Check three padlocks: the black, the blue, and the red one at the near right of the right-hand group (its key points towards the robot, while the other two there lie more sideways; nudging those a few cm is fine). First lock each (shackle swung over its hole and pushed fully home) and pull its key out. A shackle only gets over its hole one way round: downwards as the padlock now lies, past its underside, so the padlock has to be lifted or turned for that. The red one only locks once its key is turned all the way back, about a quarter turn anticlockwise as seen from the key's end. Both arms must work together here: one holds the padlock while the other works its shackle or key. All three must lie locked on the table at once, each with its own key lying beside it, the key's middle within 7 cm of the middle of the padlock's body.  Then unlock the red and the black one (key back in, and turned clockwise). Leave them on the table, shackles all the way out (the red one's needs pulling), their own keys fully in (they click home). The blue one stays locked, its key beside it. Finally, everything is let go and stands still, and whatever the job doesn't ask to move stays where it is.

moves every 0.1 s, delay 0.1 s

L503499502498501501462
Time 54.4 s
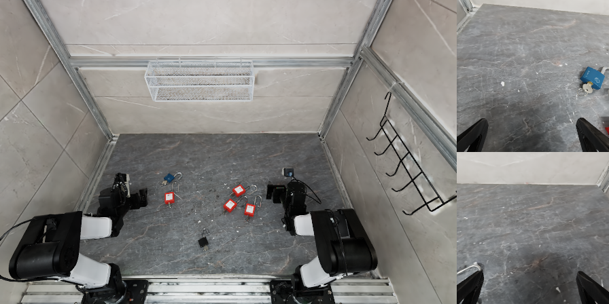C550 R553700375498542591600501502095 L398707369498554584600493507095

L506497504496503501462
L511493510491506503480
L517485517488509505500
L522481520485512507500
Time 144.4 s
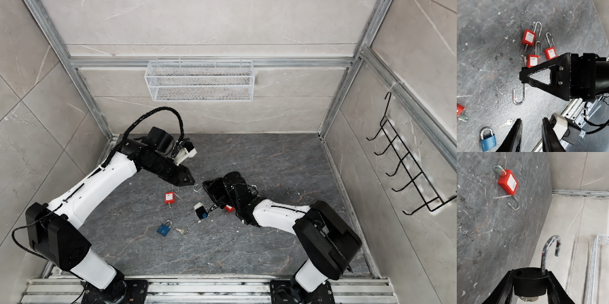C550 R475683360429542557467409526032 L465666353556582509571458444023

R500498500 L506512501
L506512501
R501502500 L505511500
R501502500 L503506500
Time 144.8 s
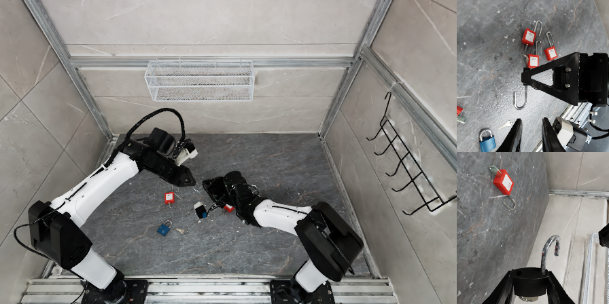C550 R475682360429541557468409526032 L465669353556583507571457445023

R501502500 L502501500
L501498500
R501502500
hold
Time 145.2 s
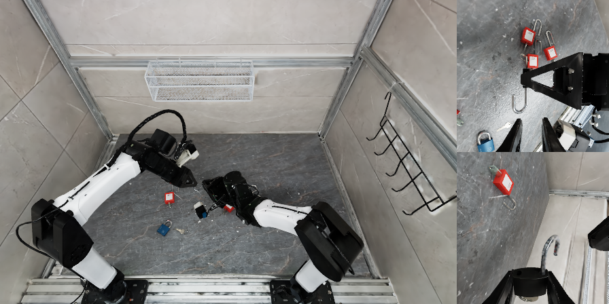C550 R475682360429541557468409526032 L466669353557582507570456444023

R500502500
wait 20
L501505501
L501510501
L503517502
L505521503
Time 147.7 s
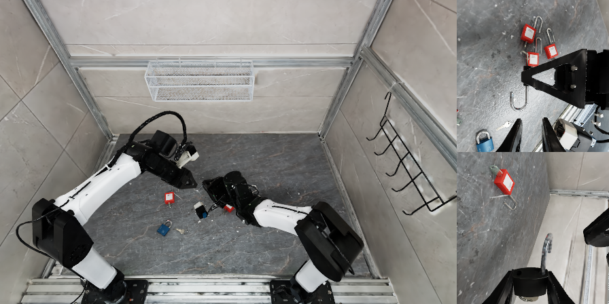C550 R475682360429542557468409526032 L466672352556583505571455445023

L508520503504500499500
L510517503504500499500
L509511504505500498500
L508506506506499498500
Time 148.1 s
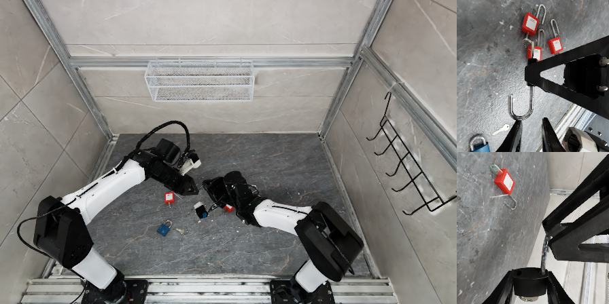C550 R476683360430542558467409526032 L467680350556583503571454446023

L507505507506499498500
L507503506506500498500
L507501506506500499500
R499499499 L505499507506499499500
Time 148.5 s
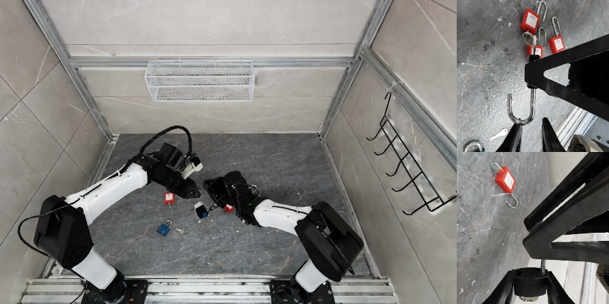C550 R476683360430542558467409527032 L468683350556583503571454446023

R499499499 L506500506506499499500
L505501506506499499500
R499499499 L505500507506500499500
L504497508506500499500
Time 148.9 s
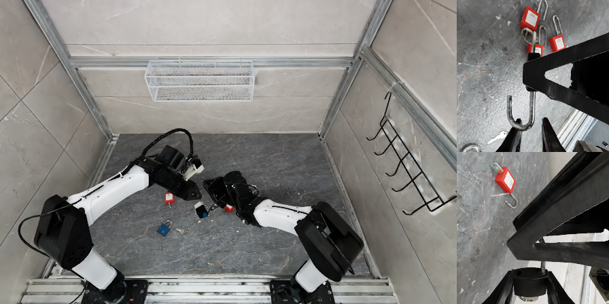C550 R476683360430542558467409527032 L469685349556583503571454446023

L503495508506499499500
L503495508505499499500
L503495508505499499500
L502495507505500499500
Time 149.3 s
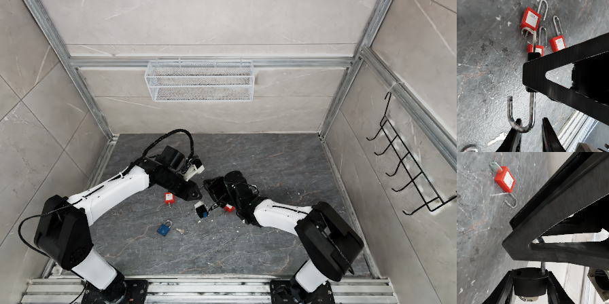C550 R476683360430542558468409526032 L470685349556583504571455446023

L502496505504500499500
R499501498 L502497504503500499500
R499502498 L502498504
R499502497 L502498503
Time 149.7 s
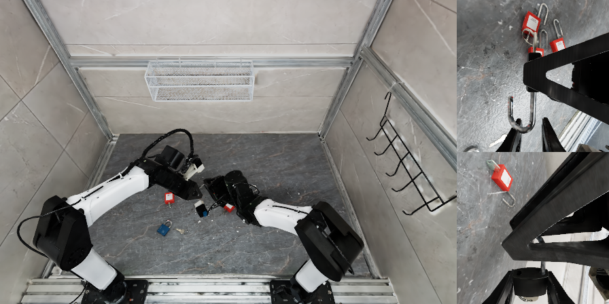C550 R476682361430541559469409526032 L470684350556583506571456445023

R499502497 L502498503
R499502497 L502498503
R499502498 L501498503
R499502498 L501498503
R499502498 L501498503
R499502498 L501498503
R499502498 L501498503
R499502498 L501498502
R499502498 L501498502
R499502498 L501498502
R499502498 L501498502
R499502498 L501498502
R499502498 L501498502
R499502498 L502498502
R499502498 L502498502
R499502498 L501498502
R500502498 L501499502501500499477
R500502498 L501499501501500499477
R500501499 L503498499500501499492
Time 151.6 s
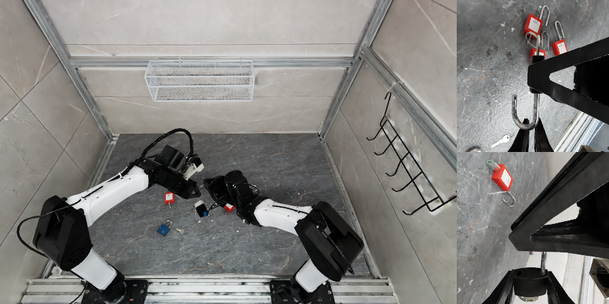C550 R476682361430541559468409526032 L470684351556582508571457445000

R499500499 L501500498
L500500498
R499499499 L500500498
R499499499 L500501498
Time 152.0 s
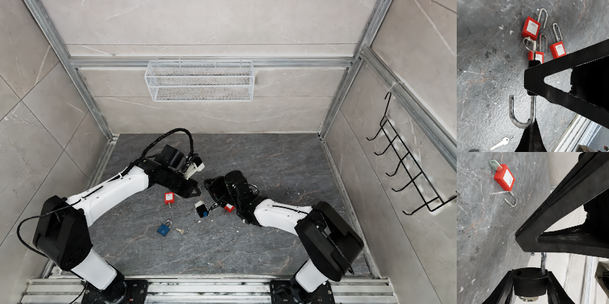C550 R476683361431542558468409527032 L470684351557582508571456444000

R499499499 L500501498
R499499499 L500501498
L500501498
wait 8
R499498500
R499498501
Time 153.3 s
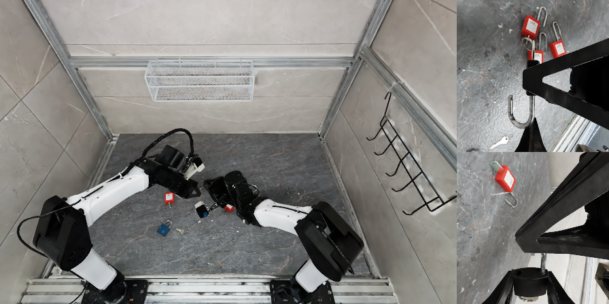C550 R476683360430542558468409527032 L470684351556582507571456444000

R500498501
R500498501
R500498501
R500498501
R500498501
R500498501
R500498501
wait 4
L497496500
L494492499
L492484503500500500525
L491477507500500499525
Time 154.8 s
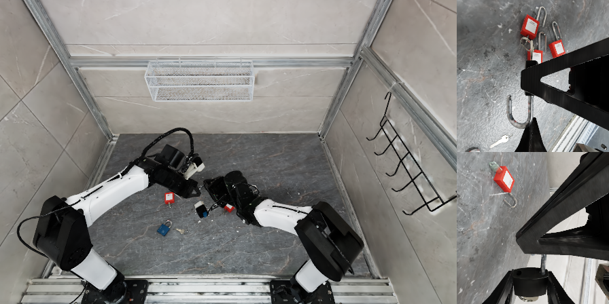C550 R476682360430541558468409526032 L470682350557582506570456444007

L491476511500499499517
R501503500 L490483515
R503504501 L491496509
R509504509500506497490 L491512494492500504500
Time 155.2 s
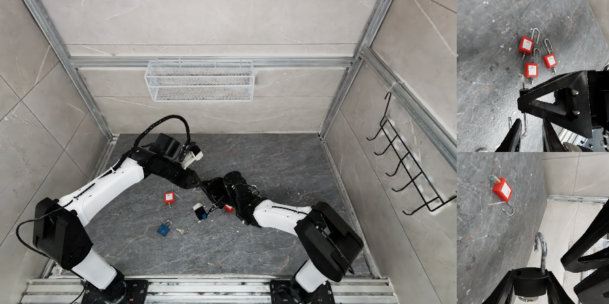C550 R473682357425540553469408525032 L470671357561578513568457440024

R511504511500508497490 L490519488490500505500
R510503510500507498490 L490517487490499504500
R508501510501506498490 L490515487490499504500
R506500508501505499490 L490514487490499504500
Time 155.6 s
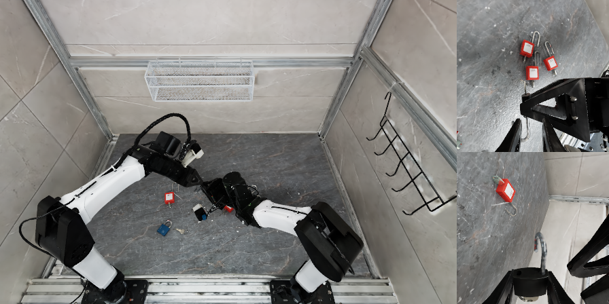C550 R474683358427542555467409526032 L470672357560579512568458440024

R504499505501503500490 L490514487491499504500
R502499503 L492512489492499503500
L495509491494500502500
L497508493496500502500
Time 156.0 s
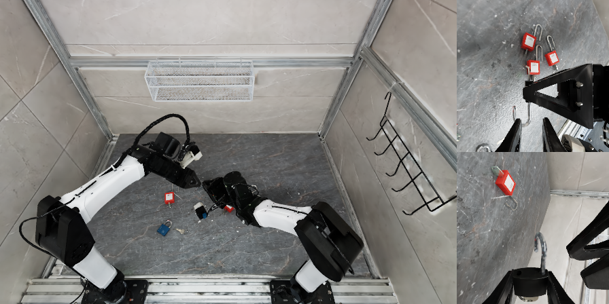C550 R475683360430542557467409526032 L468674355558581508569456443024

R499499499 L499506495
R498499499 L499504498
R498499499
R499499499
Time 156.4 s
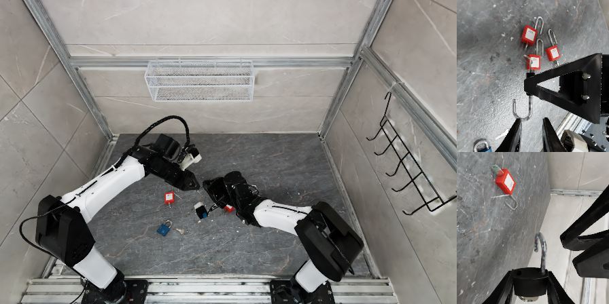C550 R475683360430542557467409526032 L468675354557582506570455444024

hold
hold
hold
hold
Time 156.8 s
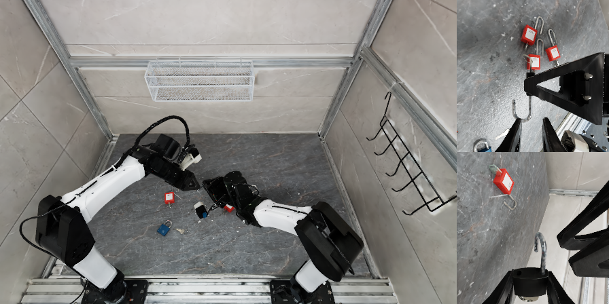C550 R475682360429541558468409526032 L468675354557582506570455444024

hold
hold
hold
hold
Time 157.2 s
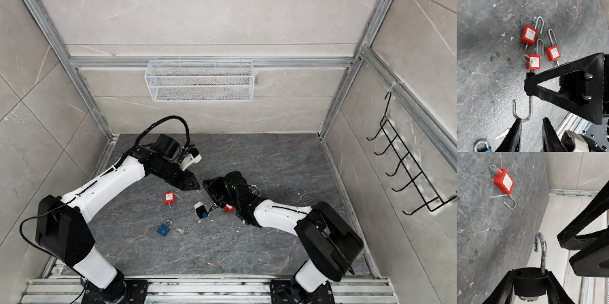C550 R475683360429541558468409526032 L468675354557582506570455444024

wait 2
L501504500
L502509499
L504512497
L504512498
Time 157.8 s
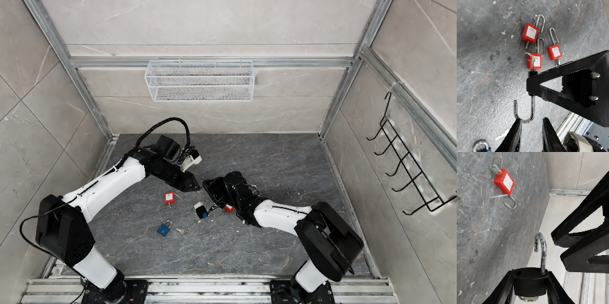C550 R475683360429541558468409526032 L467679353557582505570455445024

L505506499
L506503500503499499500
L506501500503499499500
L506502500
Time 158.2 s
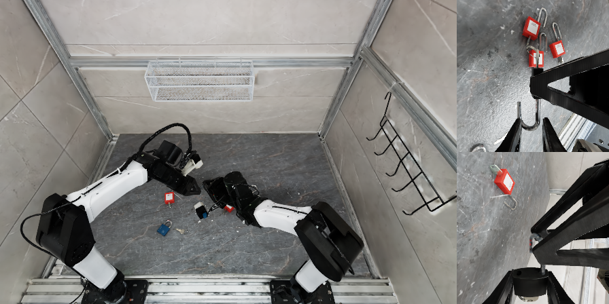C550 R475683360429541557468409526032 L468683352556582505570455444024

L505499500
L505499500
L505500499
L504500499
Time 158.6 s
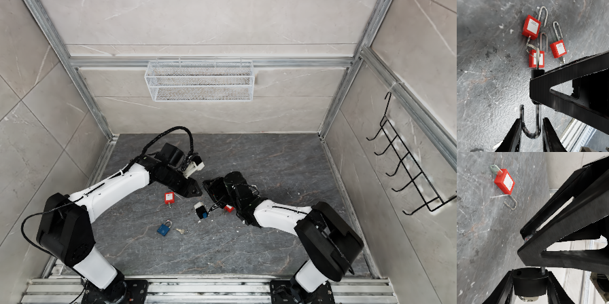C550 R475683360429541557468409526032 L469685352556582505570456444024

L503497500
L502494501
L502493501
L502493500
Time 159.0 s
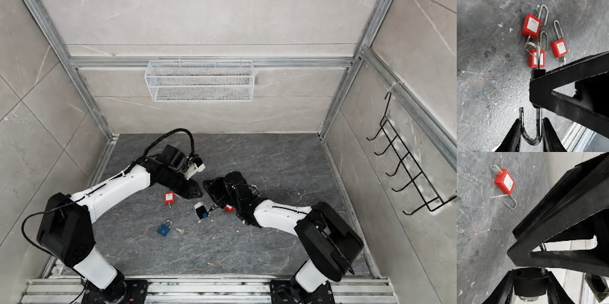C550 R475683360429541557468409526032 L470686352557582506570456444024

L501493500
L501494500
L500494500
L500494500
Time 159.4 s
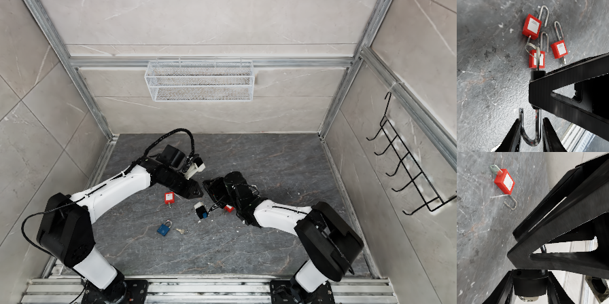C550 R475683360429541557468409526032 L470685352556582507571456445024

L501496500
hold
hold
hold
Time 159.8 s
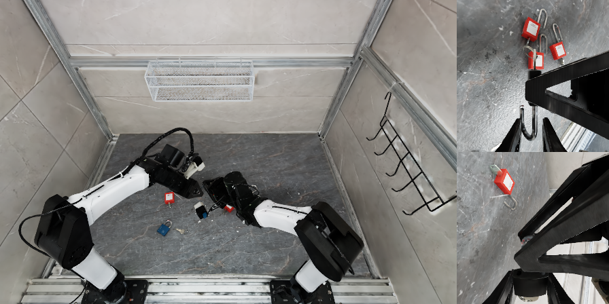C550 R475683360429541558468409526032 L470684352557582507570456444024

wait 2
L500500500500500499476
L500500500500500499476
L500500500500500499491
L499501501
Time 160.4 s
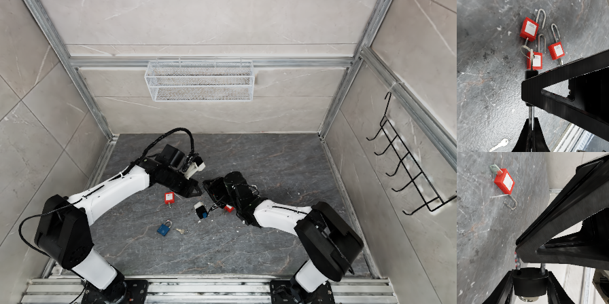C550 R476683360429541558468409526032 L471684351557582507570456444003

L499501501
hold
hold
hold
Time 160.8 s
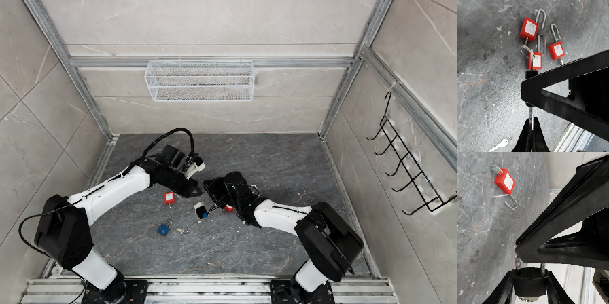C550 R476683360430542558468409526032 L471684351558581507570455444003

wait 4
R498499498499499500490 L502499504
R496499497499498500490 L504498508502500500497
R492500491498495501490 L508494515504500498497
R488500486497492501490 L512490522507500497497
R483501479496489502490 L516485530510500494497
R477501471495485502490 L520480537513500491497
R474501467495483503490 L520477538513500490497
R472501463494481503490 L521475538515500488497
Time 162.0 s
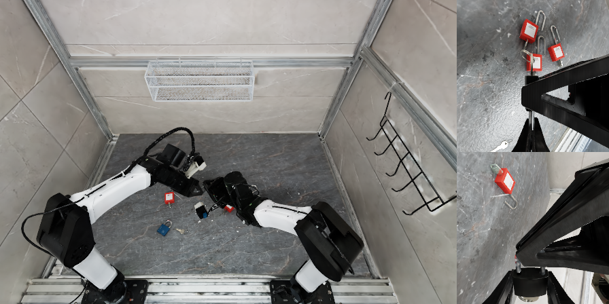C550 R475683359429542557468409526032 L472684353558581507570455444003

R473501464494482503490 L520475537516501490497
R474501465495482503490 L519474537517500491497
R474501465495482503490 L520474537518500492497
R474501465495482503490 L520474537519500493497
R474501465495482503490 L520473538521500495497
R474501465494482503490 L519473540522499496497
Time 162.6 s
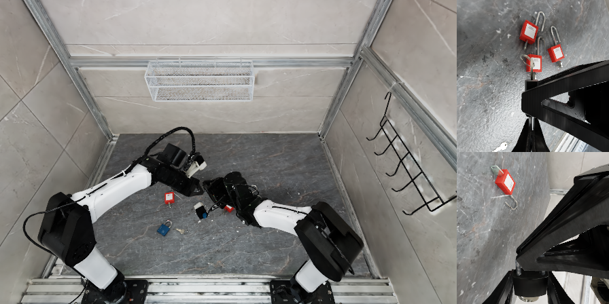C550 R475683359430542557468409526032 L472684353557582507570456444003

R474501465495482503490 L518473539520499494497
R474501465495482503490 L518473538518500491497
R475501466495482503490 L518473537517500490497
R475501466495482503490 L519473536516501489497
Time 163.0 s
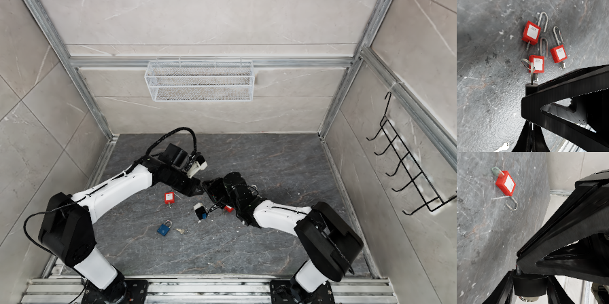C550 R475683359429542557468409526032 L472684353556583509571458444003

R481500475496486502490 L515479529512501491497
R485500482497489502490 L513484523509501492497
R489500486497492502490 L511487519507501494497
R488500486497492501490 L511487519507501494497
R491500490498494501490 L509490515505501495497
R494499493498495501490 L507492513504501495497
R496499495499496501490 L506493510503501496497
R497499497499497500490 L505495508501501497497
R499499499499499500490 L504497506
R501499502500500500490 L503498504499501498497
R502499504 L502500502
R502499503500501500490 L502500502498501498497
R501499502 L502500502
R501499502 L502500502
R500499502 L502500502
R501499502 L502500502
R501499502 L502500502
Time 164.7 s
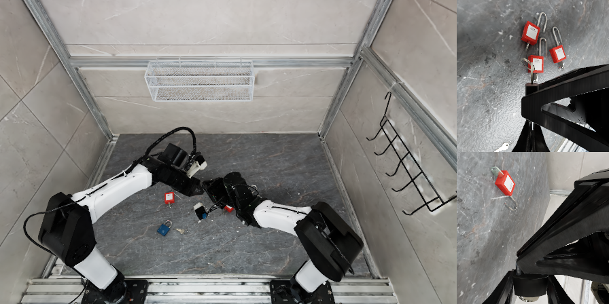C550 R475683359429542557468409526032 L472684353557582508570456444003

R501499502 L502500502
R500499502
R499498501
R498498500
